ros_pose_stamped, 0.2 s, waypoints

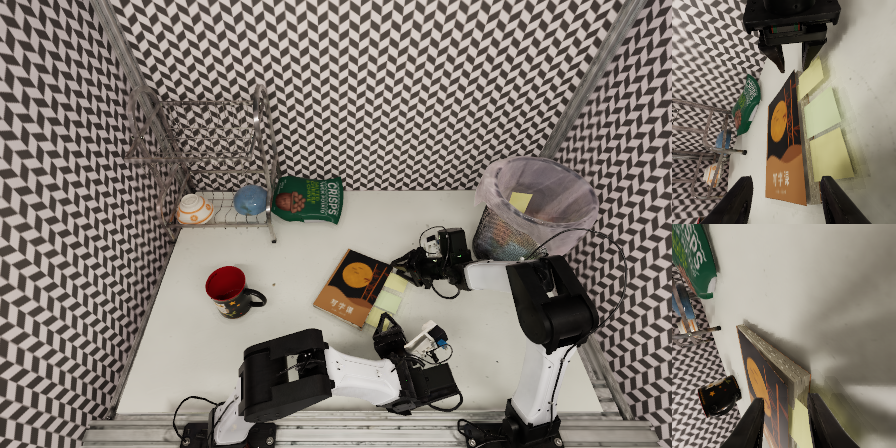R 414 -99 37, 38 73 -58, -28 -50 -82, 30. L 226 -52 88, 95 5 -32, -27 -43 -86, 45. Camera -115 69 877, 63 1 -77, 0 -100 -1
right_pose: {position: {x: 0.4138, y: -0.0990, z: 0.0370}, orientation: {x: -0.860, y: 0.219, z: -0.104, w: 0.449}}
right_gripper: {position: 0.0298}
left_pose: {position: {x: 0.2257, y: -0.0516, z: 0.0879}, orientation: {x: -0.695, y: 0.419, z: -0.484, w: 0.328}}
left_gripper: {position: 0.0454}

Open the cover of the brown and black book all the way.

right_pose: {position: {x: 0.4207, y: -0.0908, z: 0.0280}, orientation: {x: -0.862, y: 0.226, z: -0.104, w: 0.442}}
right_gripper: {position: 0.0295}
left_gripper: {position: 0.0458}
